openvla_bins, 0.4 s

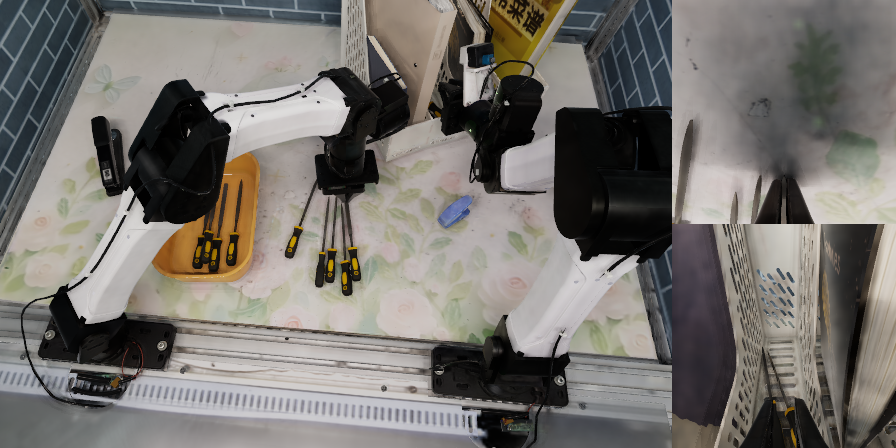R 206 -249 785, -32 -71 63, 94 -29 15, 16. L 18 -53 798, 1 48 88, 99 -10 5, 6. Camera 710, 0 -43 -90

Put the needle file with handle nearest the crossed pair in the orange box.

132 141 118 123 128 128 47 134 125 126 126 126 129 0
